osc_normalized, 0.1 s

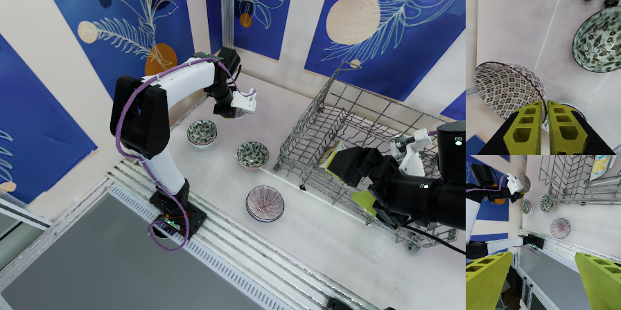R 141 -66 353, 26 66 -71, 13 -75 -65, 89. L 348 315 163, 36 -7 -93, -87 -37 -31, 5. Camera -129 6 708, 49 31 -82, 54 -84 0

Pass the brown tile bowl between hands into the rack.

[0.000, 0.000, 0.000, 0.000, 0.000, 0.000, -0.93, -0.037, -0.044, 0.031, -0.019, -0.025, -0.040, 1.00]
